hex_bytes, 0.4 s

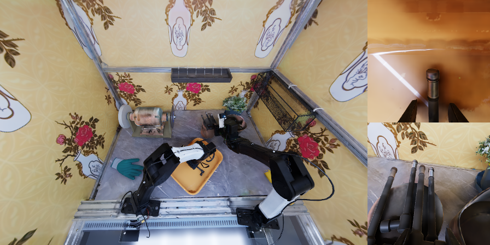R 235 644 518, -16 44 89, 98 -4 19, 36. L 58 779 306, -19 97 16, 65 0 76, 32. Camera 796, 0 77 64, 100 0 0

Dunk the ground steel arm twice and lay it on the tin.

80E8017F97FA7F97FF6AF800800800800800800FFF
